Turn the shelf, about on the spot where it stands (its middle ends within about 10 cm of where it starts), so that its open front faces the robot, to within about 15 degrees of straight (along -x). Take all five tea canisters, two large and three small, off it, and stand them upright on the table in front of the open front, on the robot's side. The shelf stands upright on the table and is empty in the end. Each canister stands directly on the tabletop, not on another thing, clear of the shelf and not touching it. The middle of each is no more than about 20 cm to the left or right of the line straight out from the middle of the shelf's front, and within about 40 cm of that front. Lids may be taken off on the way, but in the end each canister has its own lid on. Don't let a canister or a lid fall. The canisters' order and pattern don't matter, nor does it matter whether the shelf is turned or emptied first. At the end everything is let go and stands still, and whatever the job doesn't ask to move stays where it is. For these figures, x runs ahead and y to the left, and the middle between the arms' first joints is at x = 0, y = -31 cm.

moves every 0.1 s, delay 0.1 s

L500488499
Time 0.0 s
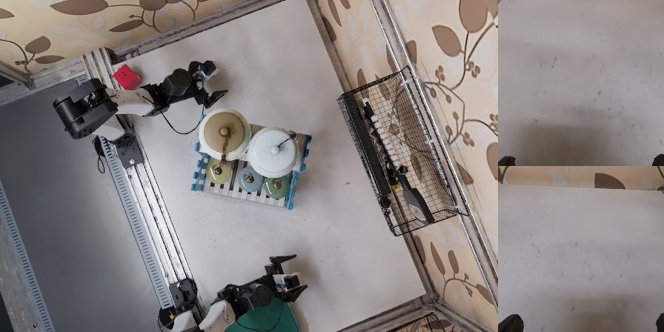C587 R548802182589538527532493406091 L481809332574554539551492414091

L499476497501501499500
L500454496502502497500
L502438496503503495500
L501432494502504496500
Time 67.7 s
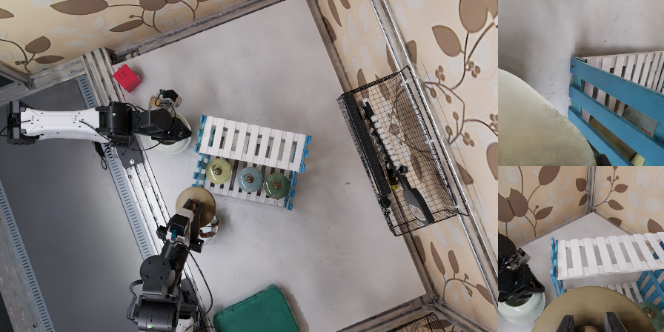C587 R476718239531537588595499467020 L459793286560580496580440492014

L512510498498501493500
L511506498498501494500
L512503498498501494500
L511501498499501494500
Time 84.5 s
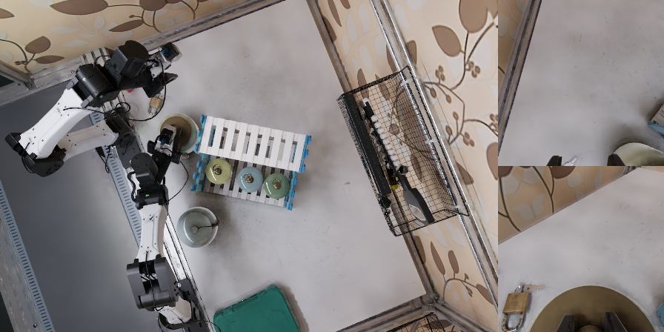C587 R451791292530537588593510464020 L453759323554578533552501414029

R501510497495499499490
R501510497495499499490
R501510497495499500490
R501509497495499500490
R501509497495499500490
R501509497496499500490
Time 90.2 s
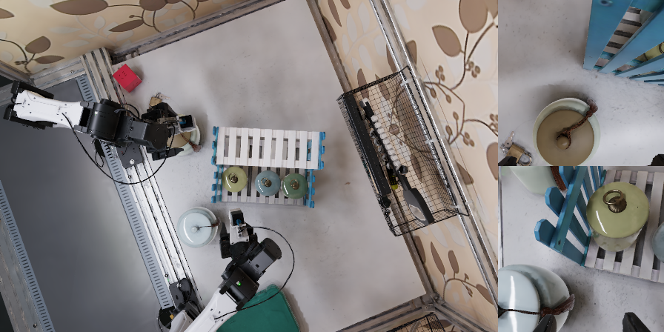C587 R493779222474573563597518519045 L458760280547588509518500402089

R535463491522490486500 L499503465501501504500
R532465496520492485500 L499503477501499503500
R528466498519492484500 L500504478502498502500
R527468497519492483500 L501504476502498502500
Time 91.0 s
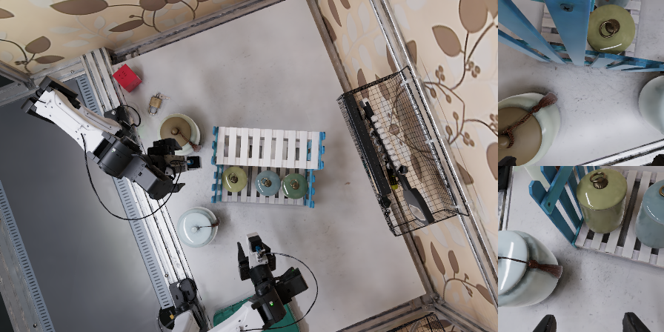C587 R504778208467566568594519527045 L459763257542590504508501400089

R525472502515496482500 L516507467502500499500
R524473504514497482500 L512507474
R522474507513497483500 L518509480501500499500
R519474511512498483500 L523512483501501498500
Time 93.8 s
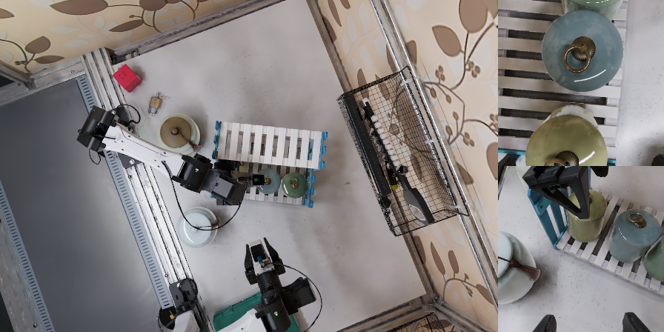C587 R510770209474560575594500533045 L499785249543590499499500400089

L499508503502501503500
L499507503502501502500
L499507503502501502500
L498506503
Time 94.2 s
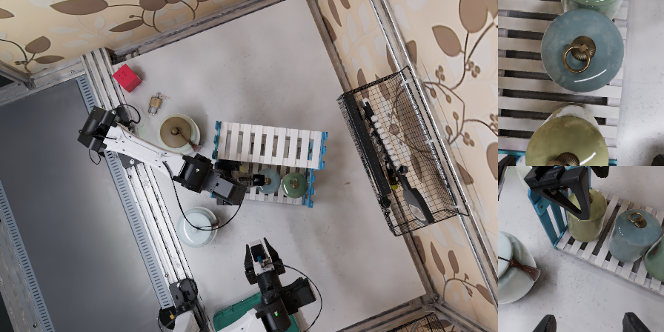C587 R510771209473560575594500533045 L499785249543591500498501400089

L498505503
L498504503
L498503502
L498503501
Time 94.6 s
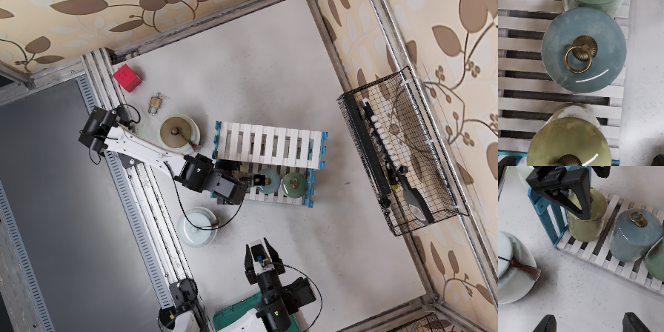C587 R510771209473561575594500533045 L499786250542591500498501400089

L498503501
L498503501
L498502501
hold
hold
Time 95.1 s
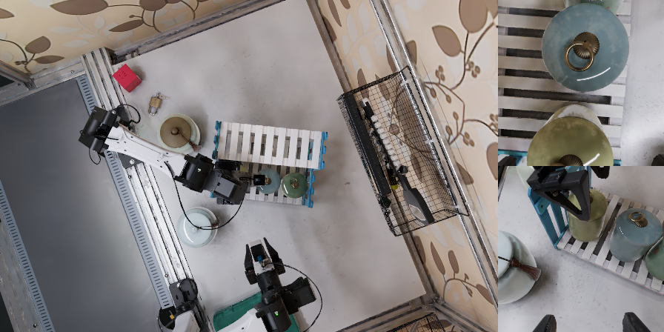C587 R510771209473561575594500533045 L499787250541591500498502400089

hold
L505500499500498499500
L511501498500495498500
L521501497500492496500
L531497495500489493500
L539496494499487491500
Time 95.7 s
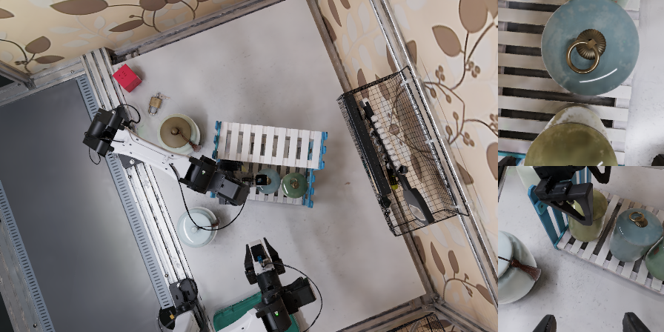C587 R510771209473561575594500533045 L501791250539592504501504400089

L543498494498486489500
L538504495498489490500
L534509498498491491500
L529511500498494493500
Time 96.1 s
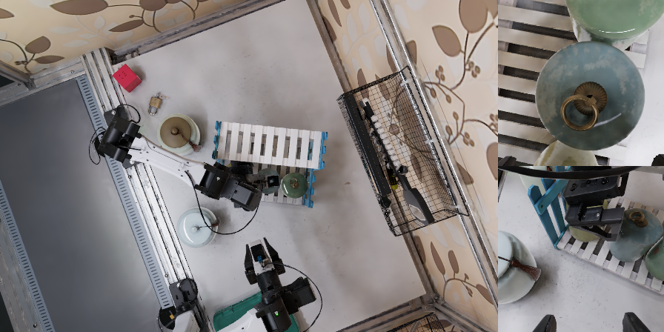C587 R510771209473561575594500533045 L510796249542590509510505401089

L529510501498495493500
L527510500498496493500
L526510499498497493500
L524507498497498493500
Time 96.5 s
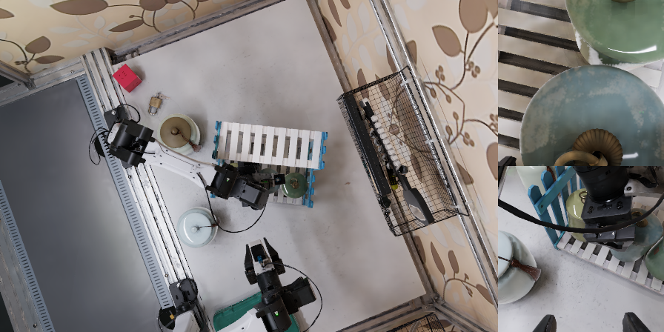C587 R510771209473561575594500533045 L515802250543590510513505401089

L521505499498498494500
L516500499498499495500
L512497498498499495500
L510494497498499496460
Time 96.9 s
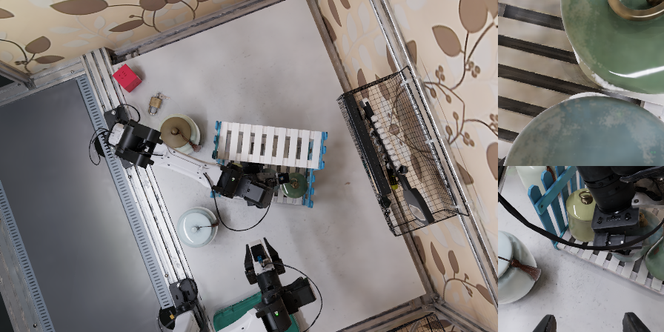C587 R510771209473561575594500533045 L518806250545589510515504401089

L509494497498500496460
L508494498499500497460
L507494498499500497460
L507494498499500497460
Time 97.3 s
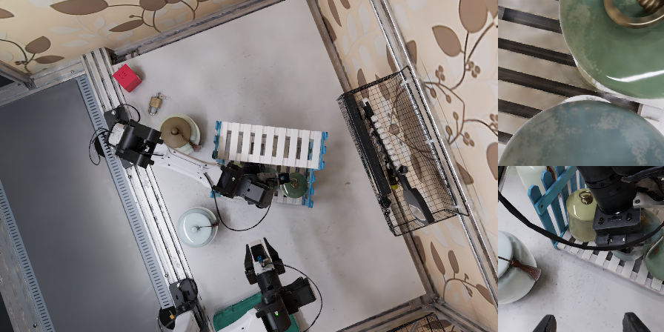C587 R510771209473561575594500533045 L519805250545589510515504401079

L506489496499500497490
L504483495499500497490
L501475493499500497490
L498468491499500497490
L499469492499499496490
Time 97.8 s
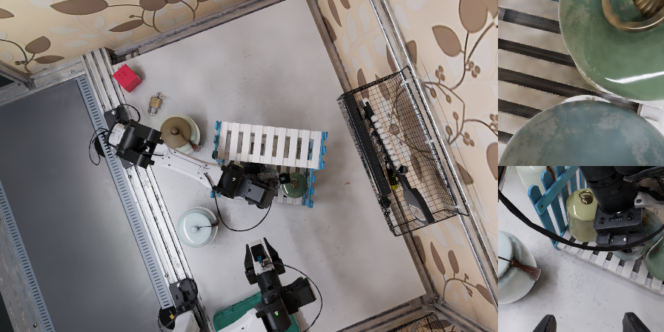C587 R510771209473561575594500533045 L519805250544589510515504401079

L500473493499499496490
L500477495498499496490
L501477496498499495490
L502477496498499494490
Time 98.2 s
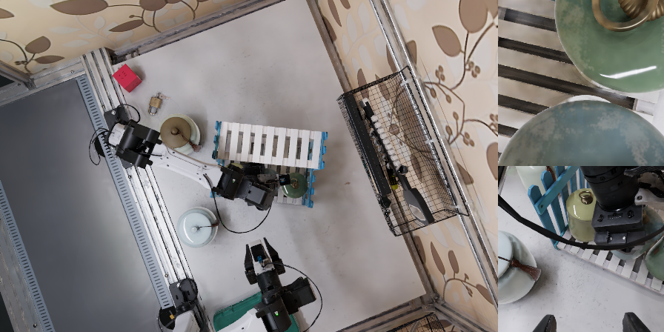C587 R510771209473561575594500533045 L518803249543590510514505401079

L503477496498499494490
L503477496498499494490
L503478497498499495490
L503482499499499495490
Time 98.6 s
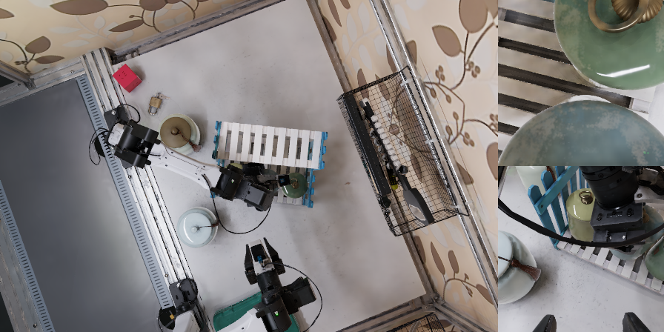C587 R510771209473561575594500533045 L518801248545589510514503401079

L503490501
hold
L500505501
L500506500
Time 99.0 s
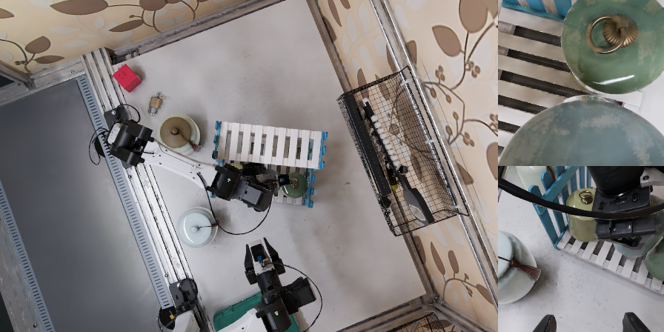C587 R510771209473561575594500533045 L519796248548587509516502401079

L500506500
L500505500
L500505500
L500505499
L500505500
L499505500
L499505500
L499506500
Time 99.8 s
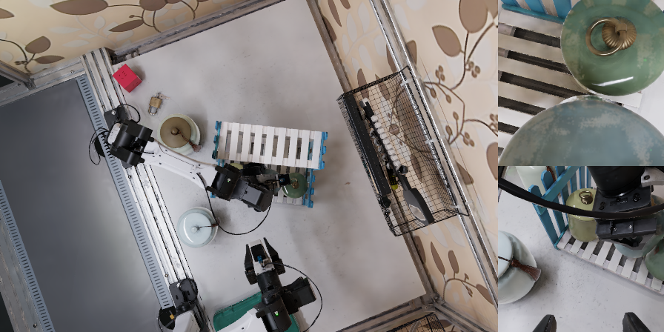C587 R510771209473561575594500533045 L519796248549587509516502401079

L499506500
L496496494501504502490
L493486487501507502490
L488472480501511502490
L485458475500514501490
L478444479499515500490
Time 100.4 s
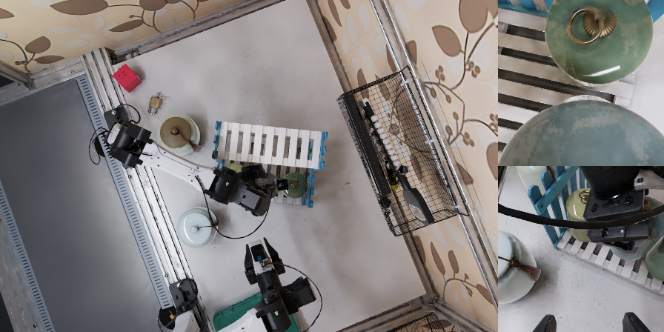C587 R510771209473561575594500533045 L517794244548588508510503401079

L470435484498514500490
L461425493498512500490
L457419498498510499490
L450423502498509500490
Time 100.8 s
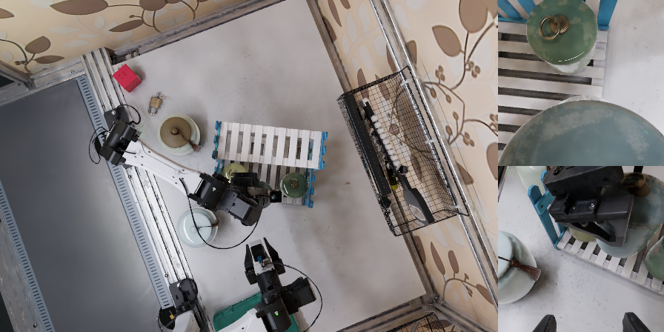C587 R510771209473561575594500533045 L511779239549587503499503400079

L443431505499509501490
L441448507500509503490
L443461508500509503490
L447469509500509503490
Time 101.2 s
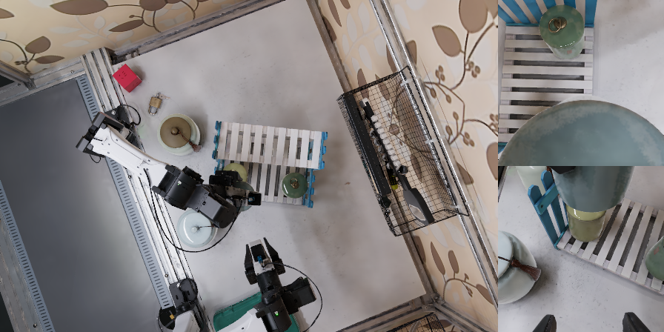C587 R510771209473561575594500533045 L495758239551586498491503400079

L461480508500507503490
L459488508500507503490
L456495508500508504490
L448496508500509504490
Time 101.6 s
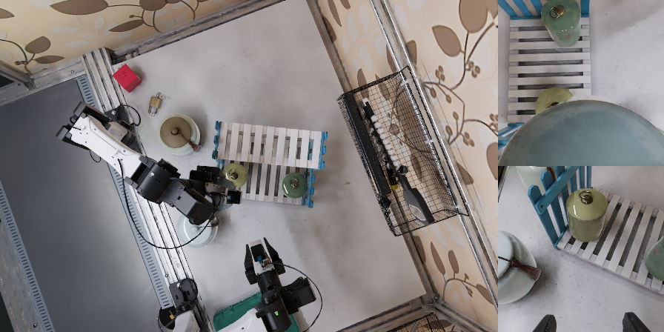C587 R510771209473561575594500533045 L485753241550586496487503401079

L459492507499507502490
L461496507498507501490
L460505507499507501490
L458512506499508502490
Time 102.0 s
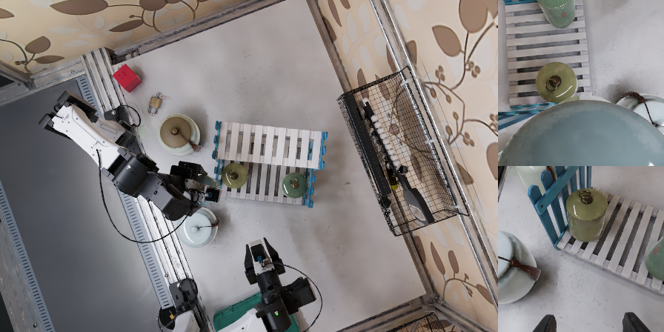C587 R510771209473561575594500533045 L473753243549587493480503402079

L461516503498507501490
L467520502497506499490
L477518500497504499490
L483522499497502499490
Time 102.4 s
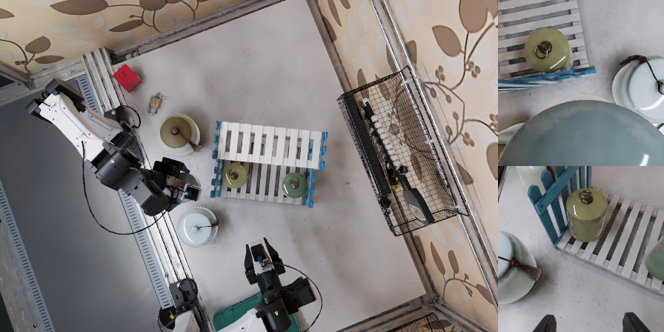C587 R510771209473561575594500533045 L458762245545589490470505405079

L489525497496501498490
L490525497497501498490
L492527497497501498490
L496528495496501497490
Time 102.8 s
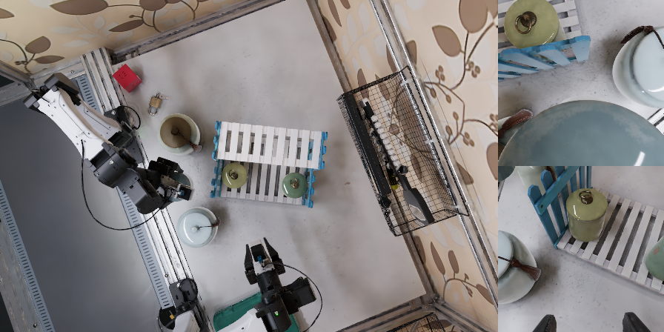C587 R510771209473561575594500533045 L453772245544589489468505405079

L497528495496501497490
L497531495496501497490
L498531493496501496490
L498533493495500496490
